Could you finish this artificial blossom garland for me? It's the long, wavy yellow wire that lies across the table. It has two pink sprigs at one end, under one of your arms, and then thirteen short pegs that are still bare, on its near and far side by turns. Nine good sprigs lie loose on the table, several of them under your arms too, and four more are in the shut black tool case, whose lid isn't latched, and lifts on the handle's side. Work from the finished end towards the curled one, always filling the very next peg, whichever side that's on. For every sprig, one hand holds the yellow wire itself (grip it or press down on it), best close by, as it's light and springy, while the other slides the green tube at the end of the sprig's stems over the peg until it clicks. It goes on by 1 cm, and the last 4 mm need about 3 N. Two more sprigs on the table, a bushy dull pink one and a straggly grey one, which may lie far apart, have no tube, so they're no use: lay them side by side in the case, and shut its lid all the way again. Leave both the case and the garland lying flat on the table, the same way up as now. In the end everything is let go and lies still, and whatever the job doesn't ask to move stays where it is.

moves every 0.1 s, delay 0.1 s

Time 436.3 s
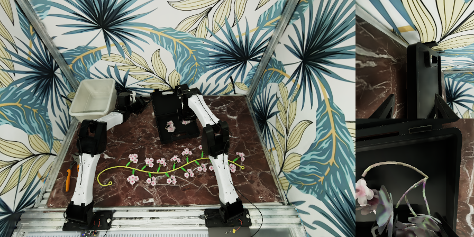C553 R516705397496599513599503513048 L459705440561538570549413504054

R498502503 L499495504503499499500
R500502502 L500497502
R501502500
R502502498
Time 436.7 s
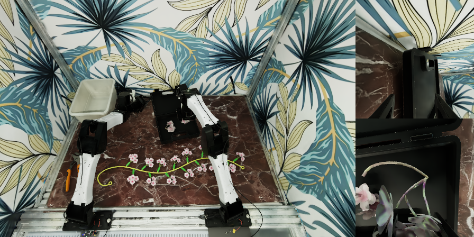C553 R515705398496599515599502513048 L459704442560535572549413502054

R501500499
hold
R501498500
R501498499
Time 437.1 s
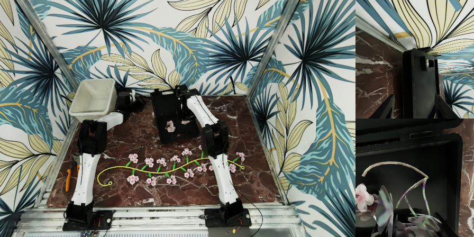C553 R515706398496599515599502513048 L459704442560535572549413502054

R501498500
R501498499
R501498500
R501498499
R500498500
hold
R500498499
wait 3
R500506499499500500500
R500513499497500499500
R500519500497500499500
R500522501496500499500
R500525501496500499500
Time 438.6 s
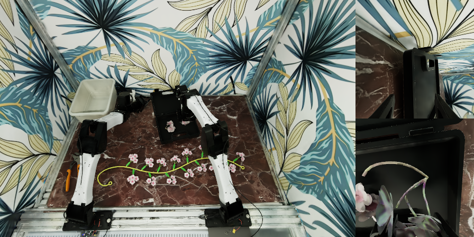C553 R516708397497599513599502513048 L459704441560535571549413502054

R499522501497500499500
R499518502
R499515503498500499500
R499518502
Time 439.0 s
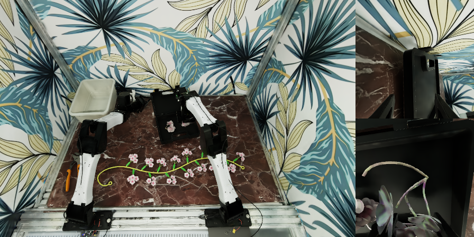C553 R516711397498599511599501513048 L459704441560535571549413502054

R499520502
R500520501497500499500
R500517501
R499515501
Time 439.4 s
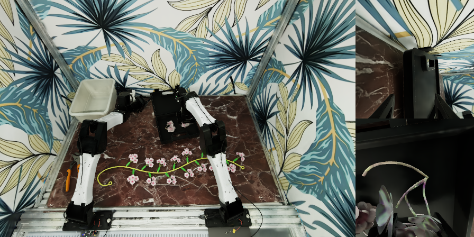C553 R516714397498600509599501513048 L459704441560535571549413502054

R499512502
R499510502
R499510502
R499510502
